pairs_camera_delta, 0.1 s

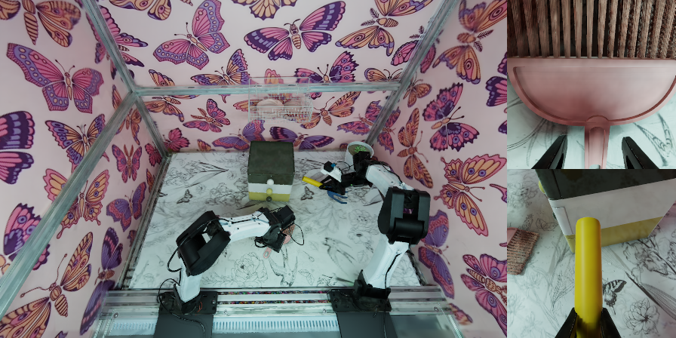R 305 72 925, -74 24 63, 30 -73 62, 20. L 74 310 874, 12 58 81, 87 33 -36, 48. Camera 898, -2 -63 -78

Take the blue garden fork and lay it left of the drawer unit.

R: position x=-18 y=+20 z=-36 rotation rx=+0.9 ry=-6.8 rz=-4.5 grip=-20 | L: position x=-7 y=-10 z=-20 rotation rx=-1.1 ry=-1.2 rz=+1.0 grip=+1
